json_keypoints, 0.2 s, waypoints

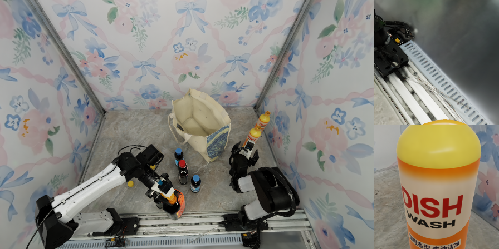R 336 -371 138, 81 -57 -11, -58 -82 1, 86. L 62 26 248, -54 -69 -48, -78 62 -1, 34. Camera -90 -32 918, 61 -1 -80, -3 -100 -1
{"right": {"points": [238.3, -301.9, 150.9, 366.4, -327.4, 137.4, 305.0, -414.3, 138.4]}, "left": {"points": [126.7, 109.1, 305.3, 40.6, 42.7, 247.7, 82.9, 9.2, 248.4]}}

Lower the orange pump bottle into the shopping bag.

{"right": {"points": [238.2, -301.7, 150.8, 366.6, -326.6, 136.8, 304.6, -414.6, 138.5]}, "left": {"points": [129.1, 106.5, 349.0, 51.3, 25.0, 306.5, 66.6, 12.1, 308.0]}}
